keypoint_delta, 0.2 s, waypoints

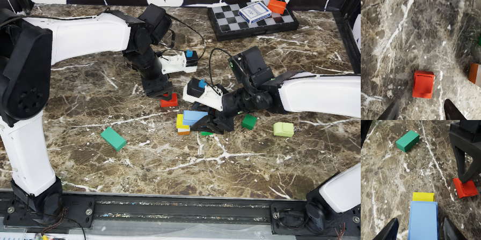R 39 607 372, -76 65 6, 7 0 100, 54. L -42 624 477, 32 94 8, 20 2 -98, 55. Camera 689, 0 86 52, 100 0 0

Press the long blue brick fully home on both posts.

R500501502500503500504503508 L455493493595443524575446536
